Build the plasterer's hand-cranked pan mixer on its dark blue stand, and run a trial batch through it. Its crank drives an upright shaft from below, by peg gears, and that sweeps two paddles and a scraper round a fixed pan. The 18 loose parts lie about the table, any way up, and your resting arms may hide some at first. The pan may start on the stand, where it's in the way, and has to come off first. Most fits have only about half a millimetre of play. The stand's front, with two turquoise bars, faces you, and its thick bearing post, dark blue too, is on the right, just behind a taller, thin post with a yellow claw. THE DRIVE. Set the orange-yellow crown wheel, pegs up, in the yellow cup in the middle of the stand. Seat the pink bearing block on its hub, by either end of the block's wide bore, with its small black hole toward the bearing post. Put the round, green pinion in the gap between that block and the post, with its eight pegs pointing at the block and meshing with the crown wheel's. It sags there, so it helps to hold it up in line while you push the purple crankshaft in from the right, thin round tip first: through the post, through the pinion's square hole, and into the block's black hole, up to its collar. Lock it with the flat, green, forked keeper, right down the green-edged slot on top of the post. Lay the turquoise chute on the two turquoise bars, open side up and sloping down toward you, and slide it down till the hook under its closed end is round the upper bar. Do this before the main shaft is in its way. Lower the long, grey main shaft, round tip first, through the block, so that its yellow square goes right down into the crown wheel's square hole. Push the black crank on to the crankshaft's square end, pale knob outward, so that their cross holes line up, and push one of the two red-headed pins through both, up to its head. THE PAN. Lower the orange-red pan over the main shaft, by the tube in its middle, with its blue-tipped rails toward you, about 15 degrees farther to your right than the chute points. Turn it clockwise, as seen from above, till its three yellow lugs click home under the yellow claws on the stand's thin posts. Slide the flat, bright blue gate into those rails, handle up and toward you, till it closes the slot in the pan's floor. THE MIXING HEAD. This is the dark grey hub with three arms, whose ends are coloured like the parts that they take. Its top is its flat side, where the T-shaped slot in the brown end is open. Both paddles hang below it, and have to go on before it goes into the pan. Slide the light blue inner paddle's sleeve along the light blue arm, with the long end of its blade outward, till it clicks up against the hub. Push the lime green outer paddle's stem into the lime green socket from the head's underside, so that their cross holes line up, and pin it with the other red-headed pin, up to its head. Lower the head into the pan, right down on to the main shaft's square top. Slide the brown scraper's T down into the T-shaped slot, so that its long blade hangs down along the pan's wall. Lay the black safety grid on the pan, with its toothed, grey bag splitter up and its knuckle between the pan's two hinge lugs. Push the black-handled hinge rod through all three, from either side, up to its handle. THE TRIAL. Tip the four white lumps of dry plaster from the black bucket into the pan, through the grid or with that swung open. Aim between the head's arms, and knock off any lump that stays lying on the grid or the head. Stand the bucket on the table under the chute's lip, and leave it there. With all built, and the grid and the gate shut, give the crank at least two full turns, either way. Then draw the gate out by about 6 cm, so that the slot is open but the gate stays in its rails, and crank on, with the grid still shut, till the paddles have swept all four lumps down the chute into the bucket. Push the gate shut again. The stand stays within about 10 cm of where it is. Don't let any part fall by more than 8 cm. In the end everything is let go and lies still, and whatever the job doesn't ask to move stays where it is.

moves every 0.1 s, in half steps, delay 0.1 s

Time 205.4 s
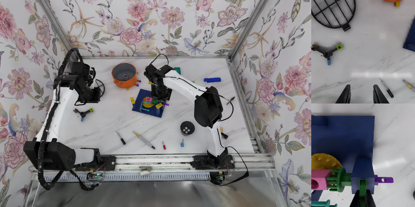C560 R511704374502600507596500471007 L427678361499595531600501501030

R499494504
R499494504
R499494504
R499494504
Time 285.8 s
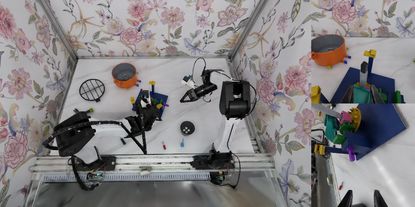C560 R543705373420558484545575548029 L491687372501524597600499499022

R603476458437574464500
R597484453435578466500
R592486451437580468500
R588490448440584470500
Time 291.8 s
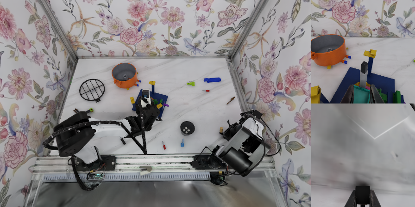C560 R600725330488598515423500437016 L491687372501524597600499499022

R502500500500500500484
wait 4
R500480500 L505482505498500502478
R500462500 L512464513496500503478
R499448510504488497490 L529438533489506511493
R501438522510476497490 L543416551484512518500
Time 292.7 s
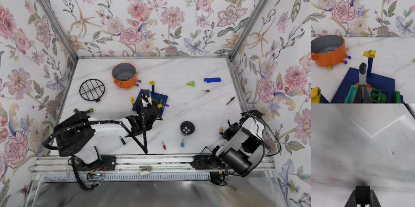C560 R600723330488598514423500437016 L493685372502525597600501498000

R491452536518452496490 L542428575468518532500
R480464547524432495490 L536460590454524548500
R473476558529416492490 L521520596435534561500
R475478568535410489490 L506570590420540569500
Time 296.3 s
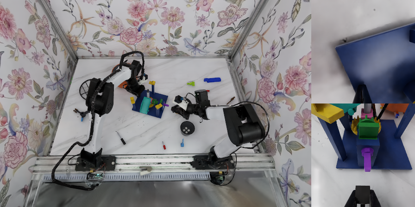C560 R529716367420553528532497595016 L477725395519598494582481446000

R492478519511500505490 L497496496
R492480517509500505490 L497496496
R492482515508500503490 L499496494
R494484513506500503490 L499496496
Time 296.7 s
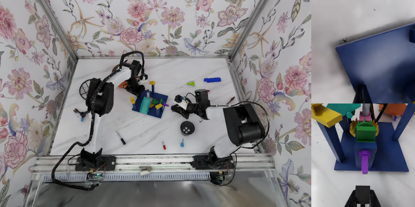C560 R528715368420552530532495595016 L477725395519598494582481446000

R495490509 L497496496
R499494504 L499496496
L497496496
L499496496
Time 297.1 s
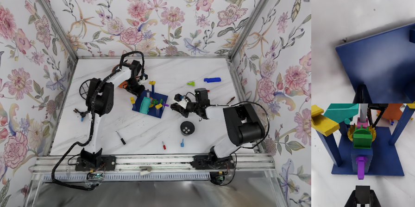C560 R528713369419550531532493594016 L477725395519598494582481446000

L497496496
L497496496
L498500498
hold
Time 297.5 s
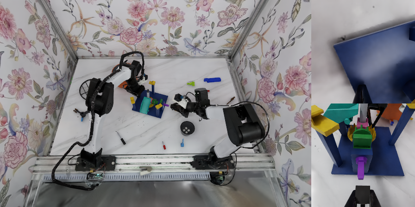C560 R528713369419550531532493594016 L477725394519598493582480446000

hold
hold
L500512502
L500516502
L501518504
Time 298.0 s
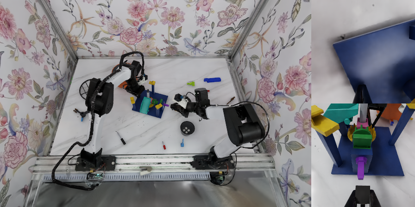C560 R528713369419550531532493594016 L477725394520598493582480446000

L501524504
L501528504
L501534504
L501538504
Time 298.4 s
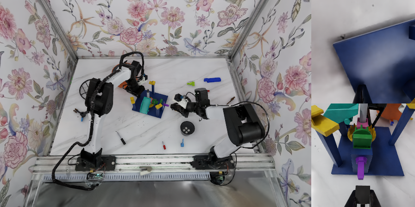C560 R528713369419550531532493594016 L477725394520598494582480446000

L501542504
L498542502
L498546500
L498548500
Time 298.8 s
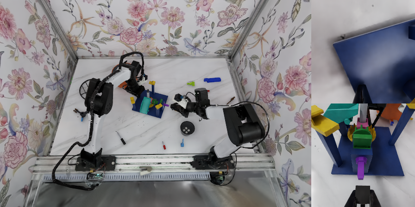C560 R528713369419550531532493594017 L477725394520598495582480446000

L498552500
L498554502
L498558500
L498560502
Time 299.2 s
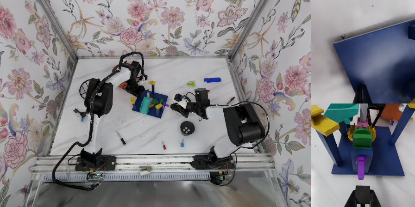C560 R528713369419550531532493595017 L477725394520598495582480446000

L498564502
L498566500494500503500
L498568502
L498570502
L498572502494500503500
R498500498 L498574502494500503500
R497500496 L498576502495500505500
R497500496 L498578502495500505500
R497500496 L498580502495500505500
R497500496 L498580502495500505500
R497500496 L498580502497500504500
R499500496 L498580502495500505500
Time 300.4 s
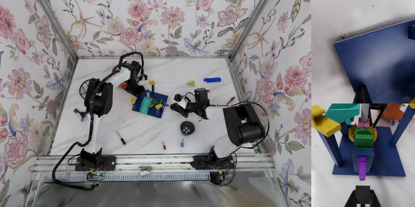C560 R527713369419550530531493595017 L477725394521598495582480446000

L498580502495502505500
L498580502495502505500
R502504498 L498580502495500505500
R502506498 L498580502495500505500
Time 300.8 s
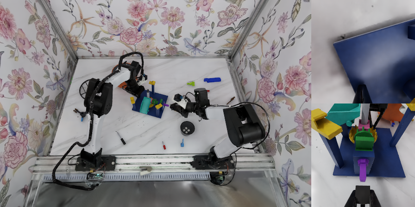C560 R527713369419550531531493595017 L477725394521598496582480446000

R502504500 L498580502495500505500
L498580502495500505500
L498580502495500505500
L498580502495500505500
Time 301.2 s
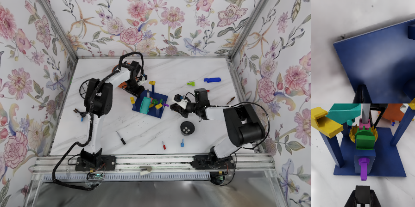C560 R527713368419550531532493595017 L477725394521598496582480446000

R494502501 L498580502495500505500
R490502503502502498490 L498580502495500505500
R484502504 L498580502495502505500
R487502508 L498580502495502505500
R487504508 L498580502495500505500
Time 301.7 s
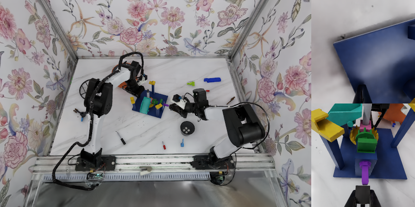C560 R525713368419550531531492595017 L477725394521598496582480446000

R487504510 L498580502495500505500
R483504510 L498580502495500505500
R500500500 L498580502495500505500
R500500500500500500490 L498580502495500505500
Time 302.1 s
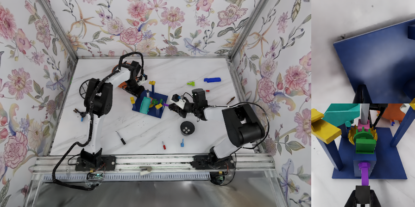C560 R525713369420551533533492594017 L477725394521598496582480446000

L498580502495500505500
L498580502495500505500
R504498499 L498580502495502505500
R508498501 L498580502495502505500
R508496501 L498580502495500505500
R508496499 L498580502495500505500
R508496499500498502490 L498580502495500505500
R508494499 L498580502495500505500
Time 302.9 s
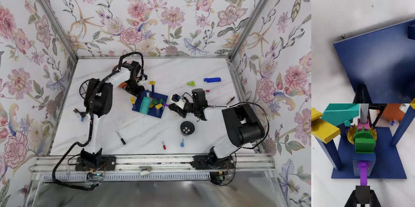C560 R525714369421551533534492594017 L477725394521598496582480446000

R506496497 L498580502495500505500
R503496496 L498580502495500505500
R501496494 L498580502495500505500
R501498494 L498580502495502505500
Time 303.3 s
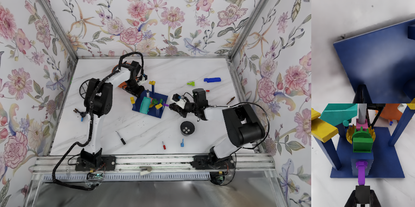C560 R526713369421551533534492594017 L477725394521598496582480446000

R501498496 L498580502495502505500
R501500496 L498580502495500505500
L498580502495500505500
L498580502495500505500
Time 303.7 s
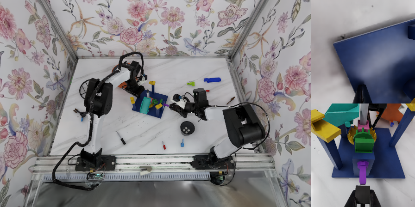C560 R526713369420550532533492594017 L477725394521598496582480446000

L498580502495500505500
L498580502495500505500
L498580502495500505500
R500500502 L498580502495500505500
R502502502 L498580502495502505500
L498580502495502505500
L498580502495500505500
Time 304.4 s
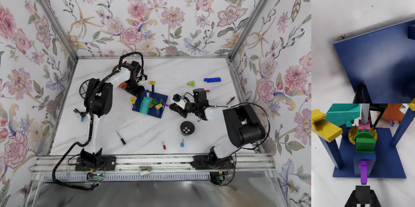C560 R526713369420550532533492594017 L477725394521598496582480446000

R500502502 L498580502495500505500
L498580502495500505500
L498580502495500505500
L498580502495500505500
L498580502495500505500
L498580502495500505500
L498580502495500505500
L498580502495502505500
L498580502495502505500
L498580502495500505500
L498580502495500505500
L498580502495500505500
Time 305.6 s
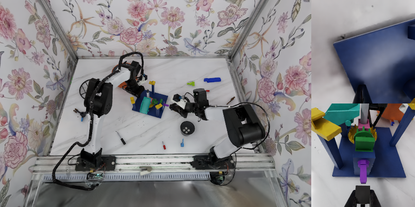C560 R526713369420551532533493594017 L477725394521598496582480446000

L498580502495500505500
L498580502495500505500
R494498503 L498580502495500505500
R488498504500498502490 L498580502495502505500
R486500502 L498580502495502505500
R482498504 L498580502495500505500
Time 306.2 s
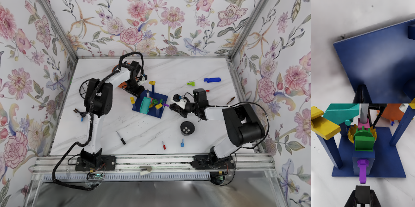C560 R526714369420551532533493594017 L477725394521598496582480446000

R479492507 L498580502495500505500
R475492507 L498580502495500505500
R475490511 L498580502495500505500
R474488514504500501490 L498580502495500505500
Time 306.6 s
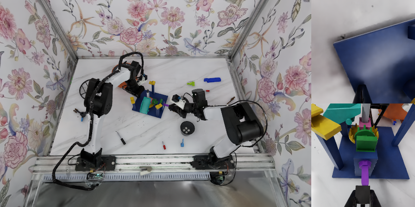C560 R525715369420551531532494594017 L477725394521598496582480446000

R500500500500500500490 L498580502495500505500
R500500500 L498580502495500505500
L498580502495502505500
R496498499 L498580502495502505500
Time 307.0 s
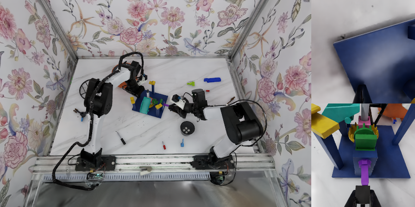C560 R525715369420551531533494594017 L477725394521598496582480446000

R500494498 L498580502495500505500
R502490500 L498580502495500505500
R504488499504498499490 L498580502495500505500
R506486501 L498580502495500505500
R506486501 L498580502495500505500
R504484501 L498580502495500505500
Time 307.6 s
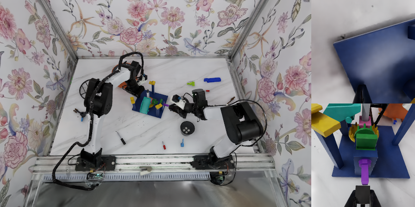C560 R525715369419551531532493595017 L477725394521598496582480446000

R502484502 L498580502495500505500
R500484502 L498580502495502505500
R500484502 L498580502495502505500
R500484502 L498580502495500505500
